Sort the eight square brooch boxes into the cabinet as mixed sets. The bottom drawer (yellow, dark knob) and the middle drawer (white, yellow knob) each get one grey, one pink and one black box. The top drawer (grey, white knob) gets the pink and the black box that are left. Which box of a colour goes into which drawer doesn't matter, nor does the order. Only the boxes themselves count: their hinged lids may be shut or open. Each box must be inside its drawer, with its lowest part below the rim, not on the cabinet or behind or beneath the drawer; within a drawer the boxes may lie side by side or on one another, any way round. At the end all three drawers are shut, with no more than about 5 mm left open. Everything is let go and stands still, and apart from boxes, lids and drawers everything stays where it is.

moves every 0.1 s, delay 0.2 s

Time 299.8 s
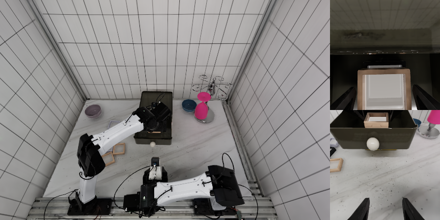C550 R488685316506551586600496495050 L486684372504587550600498497083

L502502500
hold
L497496495499500501500
L494492490498499503500
L491478484498500503500
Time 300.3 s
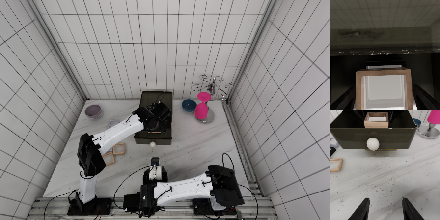C550 R488685316506551586600496495050 L486685372504587548600498496083

L491465480499501502500
L490460479500501502500
L483457480502504501508
L475454483503506499508
L469450486504507498505
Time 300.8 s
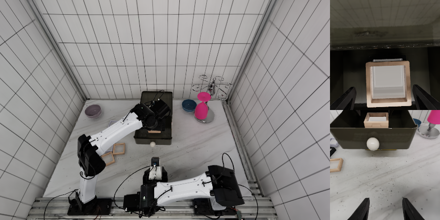C550 R488685316506551586600496495050 L484677368503588547600500494087

R497501502497499499500 L462455492505508498500
R494503504495497498500 L457465498504508498500
R491504505493496498500 L455474501503509499500
R488502515488496499500 L458483505503509498500
R486499524485496500500 L461490506503509498500
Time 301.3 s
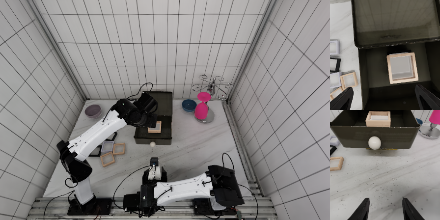C550 R487686316505552585600494498050 L470664367508587549599498487091

R483495530482496501500 L462495506503509497500
R485494520486495502500 L476493504503508497500
R486493518488495503500 L480499505503508497500
R489494519488497503500 L481506507502507497500
R489491525488499504500 L475515507500506498500
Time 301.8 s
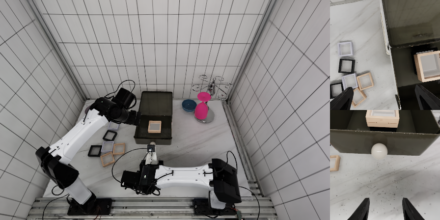C550 R484687326506565576600492499050 L454665371511587548598498482091

R491492523490500504500 L478509508501504498500
R493498515493500502500 L480509508502505498500
R495502508495500501500 L481510507502506498500
R496501508497501501500 L476516507500505499500
R496499507 L480511507501504499500
